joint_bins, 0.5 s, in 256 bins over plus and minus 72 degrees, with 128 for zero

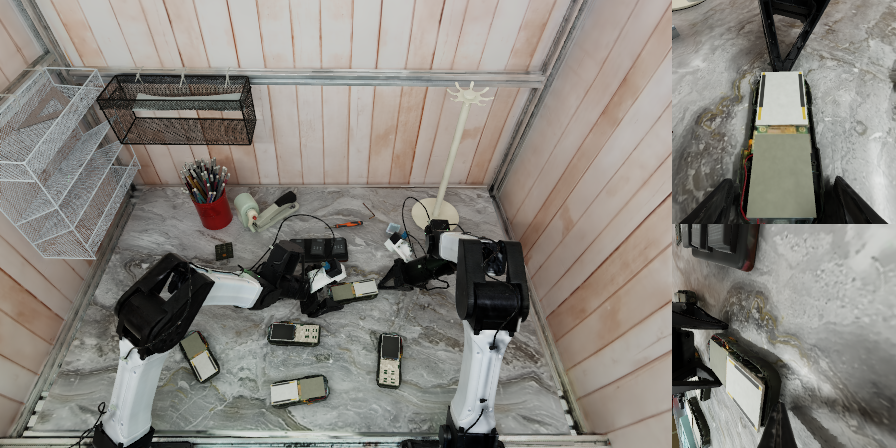R joints -2 123 77 -43 -47 -16, 385 -198 18, 4 74 -67, 26 -65 -71, 0. L joints -37 126 69 14 34 28, 361 -76 15, 16 -81 -57, -98 -19 -1, 70. Camera -120 -73 870, 64 -1 -77, -1 -100 0

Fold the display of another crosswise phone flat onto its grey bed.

128 128 128 128 128 128 0 128 128 128 128 128 128 188
